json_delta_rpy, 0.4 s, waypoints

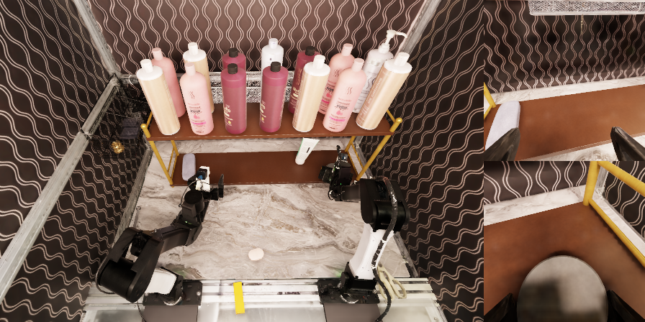R 495 -382 45, 81 -28 -52, -34 -94 -1, 92. L 379 183 189, 98 -18 -9, -18 -98 0, 90. Camera -122 51 907, 63 1 -78, -1 -100 -2

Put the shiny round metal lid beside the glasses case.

{"right": {"position": {"x": 10.8, "y": -3.0, "z": -6.1}, "rotation": {"roll": 0.2, "pitch": 1.8, "yaw": 1.2}}, "left": {"grip": 0.98}}
